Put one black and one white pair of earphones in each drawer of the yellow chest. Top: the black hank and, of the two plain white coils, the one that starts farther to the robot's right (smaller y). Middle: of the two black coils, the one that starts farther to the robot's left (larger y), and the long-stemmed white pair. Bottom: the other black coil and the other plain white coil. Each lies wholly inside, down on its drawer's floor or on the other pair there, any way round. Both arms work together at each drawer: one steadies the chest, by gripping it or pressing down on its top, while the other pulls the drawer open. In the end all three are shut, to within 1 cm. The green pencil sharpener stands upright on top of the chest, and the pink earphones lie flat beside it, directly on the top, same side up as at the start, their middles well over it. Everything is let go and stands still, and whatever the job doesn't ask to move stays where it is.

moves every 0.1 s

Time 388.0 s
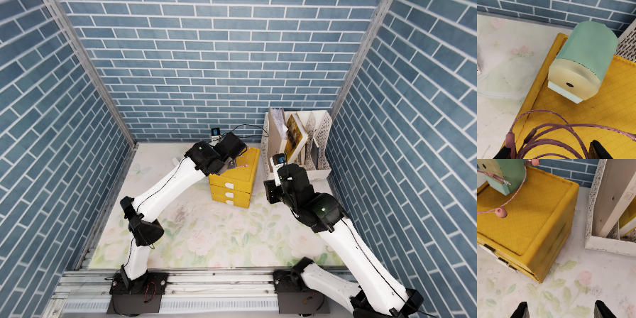C550 R528647347477561576596503526050 L482652375496571570599492514055

L502524505495496508490
L503521505496497507490
L503522506496497507490
L502524505495497508490
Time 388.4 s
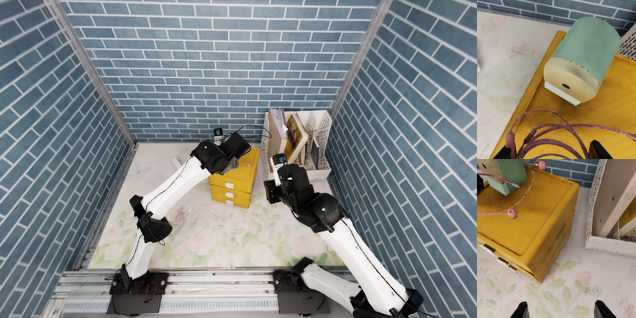C550 R528647347477561576596503526050 L484654376494572569598493516055

L502522505496497507490
L500522503496498507490
L497521500496499507490
L498517501497499507490
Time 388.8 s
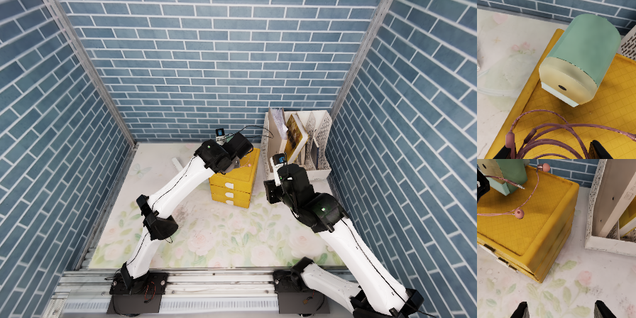C550 R528647347477561576596503526050 L485655376492573568598494518055

L498517501497499506490
L498515502497499506490
L499516502497499505490
L499513502498500504490
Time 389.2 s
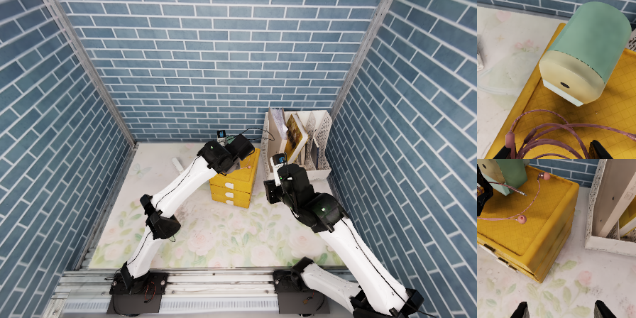C550 R528647347477561576596503526050 L485658377488574567598499518055

L499506501
hold
L500493501
L500493501
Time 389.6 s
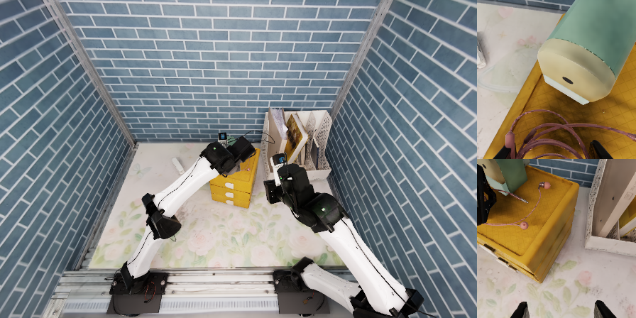C550 R528647347477561576596503526050 L485661377487574566598501519055

L500493501
L499494500
L498494499
L498495499
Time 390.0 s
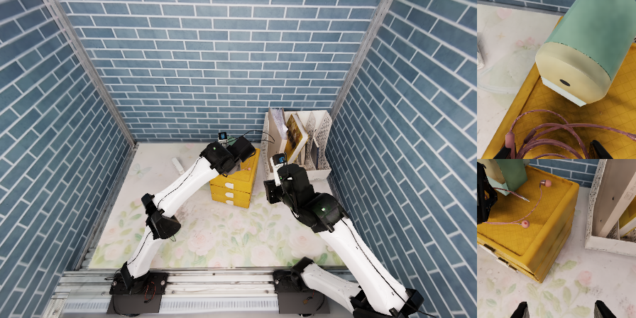C550 R528647347477561576596503526050 L485660377487574566598500519055

L498495499
L499497500
hold
hold
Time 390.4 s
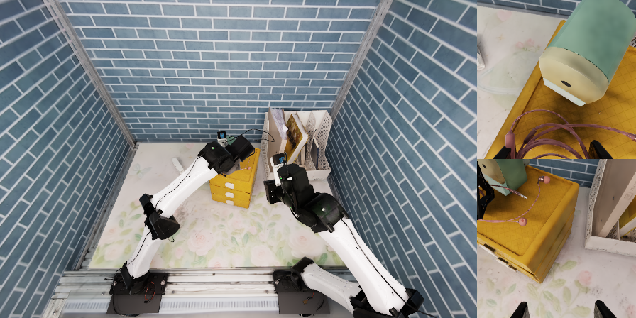C550 R528647347477561576596503526050 L485659377488573567598499518055

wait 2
L501507499
L502513499
L502517499
L503513501
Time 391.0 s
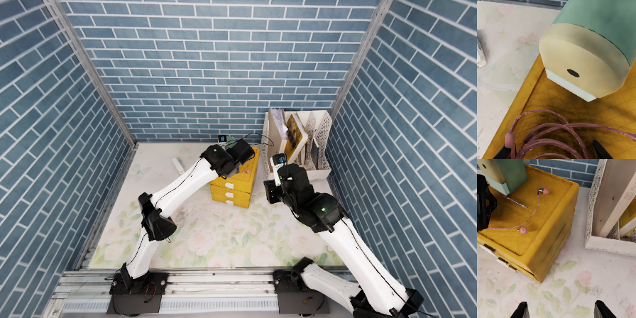C550 R528647347477561576596503526050 L484664376486575565598503518055

L505508502502499497490
L505505502503499496490
L504503502502499497490
L503504501
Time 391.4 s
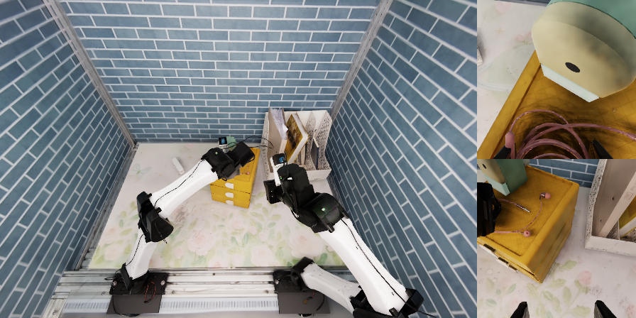C550 R528647347477561576596503526050 L484667377486574566598502518055

L503501500
L502502500
L501502499501500498514
L501502499501500499513
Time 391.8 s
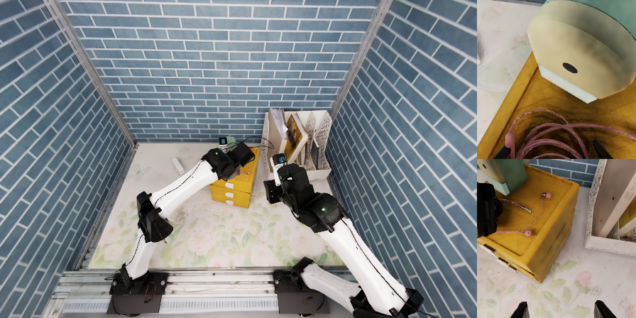C550 R528647347477561576596503526050 L485667377487574566598502518061

L501500499501499499512
L502497500
L502498499
L502498499
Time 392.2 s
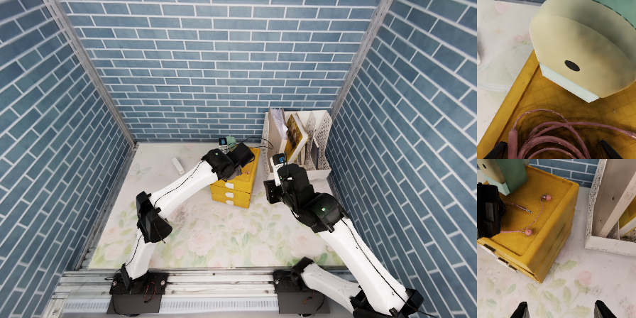C550 R528647347477561576596503526050 L485667377487574566598501518067

L501489499
L500479500
L492474498501504500500
L484486495500509505500
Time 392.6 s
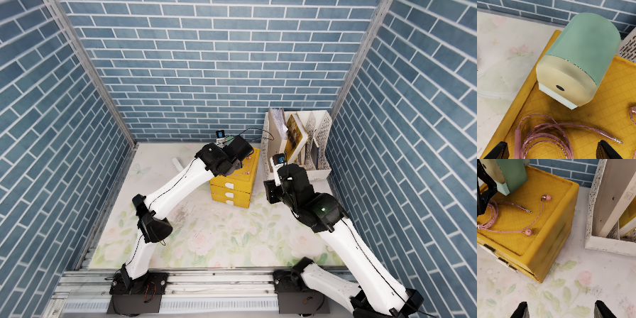C550 R528647347477561576596503526050 L485657376492571570598495517067

L471499490498513509500
L466490490501517505500
L467481494504516500500
L468480496506518498500
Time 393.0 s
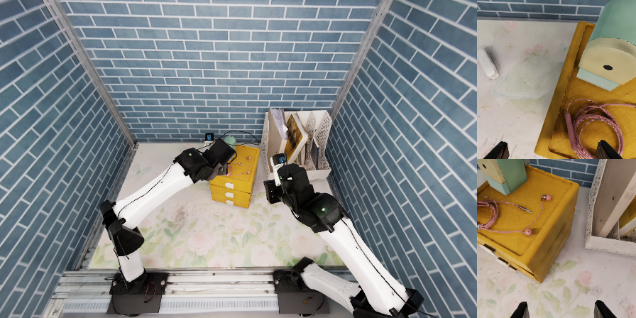C550 R528647347477561576596503526050 L471653371495570572600501505067

L472486497506520498500
L476495497504520500500
L477495498504520500500
L481495498504520499500
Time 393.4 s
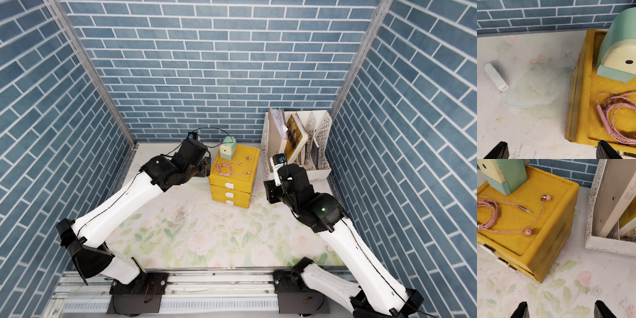C550 R528647347477561576596503526050 L459649368506566575600501491067

L482497497504519499500
L490497499503517499500
L495499500502515499500
L497501501502514500500
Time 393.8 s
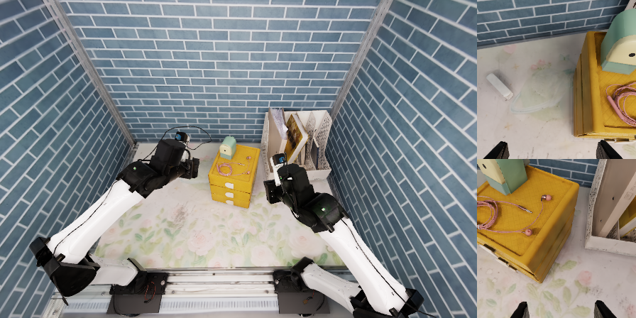C550 R528647347477561576596503526050 L452646366514562577598500481067

L496505500501512500500
L497503500501511499500
L499501501501510499500
L499502501501509499500
